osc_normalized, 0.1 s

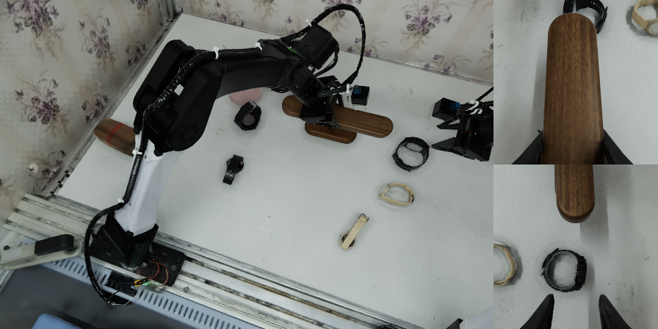R 424 -234 118, 26 53 -81, 96 -2 29, 44. L 434 -15 84, 21 -63 -75, -97 -1 -25, 49. Camera -100 14 714, 47 17 -87, 33 -94 -1

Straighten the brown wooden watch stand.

[0.000, 0.000, 0.000, 0.000, 0.000, 0.000, 0.07, 0.000, -0.001, 0.007, -0.004, -0.002, -0.002, 0.17]
